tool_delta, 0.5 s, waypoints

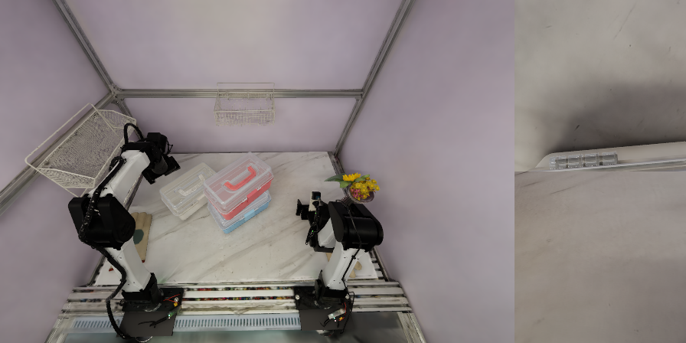R 256 769 438, -1 34 94, 100 0 1, 91. L -415 636 501, -25 91 31, 75 -2 66, 87. Camera 801, 1 77 63, 100 -1 0

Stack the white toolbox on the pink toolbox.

R500498500501500500501 L497523484463519536501
